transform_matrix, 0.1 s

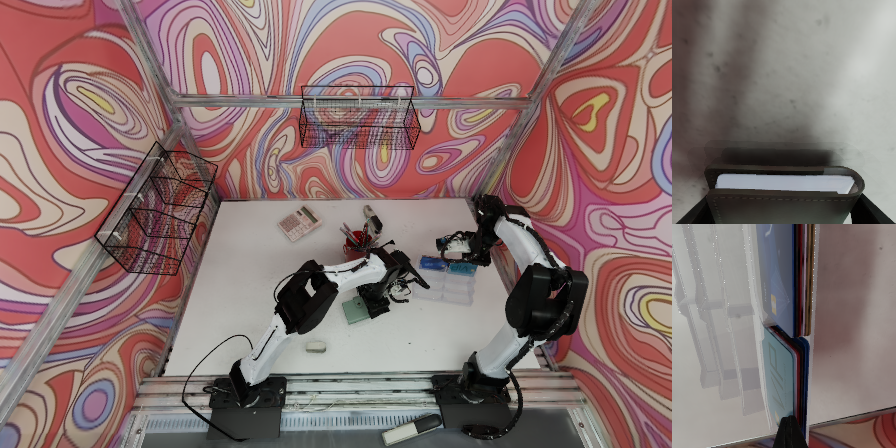R 336 -354 138, 9 -2 -100, 98 -19 9, 0. L 237 -43 27, -4 8 -100, -93 -36 1, 72. Camera -124 74 888, 63 -1 -77, -2 -100 1
right matrix: 0.189 0.978 0.088 0.336 0.982 -0.188 -0.018 -0.354 -0.001 0.090 -0.996 0.138; gripper: 0.000
left matrix: 0.355 -0.934 -0.039 0.237 -0.930 -0.357 0.083 -0.043 -0.091 0.007 -0.996 0.027; gripper: 0.072

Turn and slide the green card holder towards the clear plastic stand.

left matrix: 0.582 -0.809 -0.089 0.228 -0.804 -0.588 0.088 -0.057 -0.123 0.020 -0.992 0.027; gripper: 0.068
